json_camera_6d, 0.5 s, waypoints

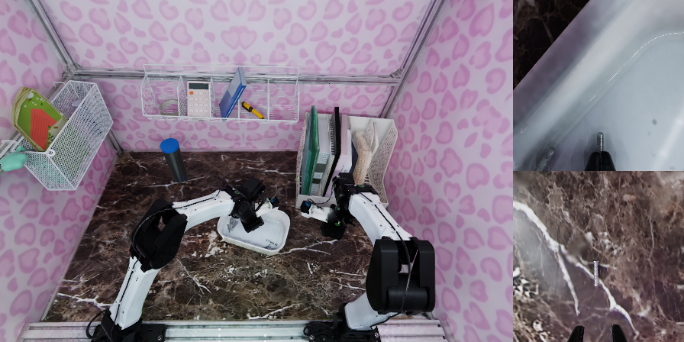R 231 201 857, -15 58 80, 47 -67 57, 18. L -1 194 956, 31 48 82, 41 71 -58, 3. Camera 876, 1 -64 -77
{"right": {"position": [0.231, 0.201, 0.857], "rotation": [-0.869, -0.464, 0.171, 0.471, -0.674, 0.569], "gripper": 0.018}, "left": {"position": [-0.001, 0.194, 0.956], "rotation": [0.855, -0.518, -0.022, 0.413, 0.706, -0.576], "gripper": 0.003}}

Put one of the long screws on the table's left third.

{"right": {"position": [0.231, 0.201, 0.857], "rotation": [-0.869, -0.464, 0.170, 0.471, -0.674, 0.569], "gripper": 0.019}, "left": {"position": [-0.002, 0.145, 0.895], "rotation": [0.859, -0.512, -0.008, 0.413, 0.701, -0.581], "gripper": 0.000}}
